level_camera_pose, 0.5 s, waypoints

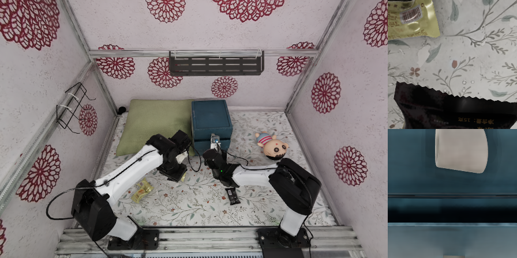R 90 765 503, -6 41 91, 100 0 6, 14. L -82 713 336, 8 99 6, 87 -5 -49, 40. Camera 885, 0 77 64, 100 1 0
R523691376494541591600500506014 L480678334508599506587495451040

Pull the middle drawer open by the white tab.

R527692355499542591600495503012 L490673342515599506569494427038
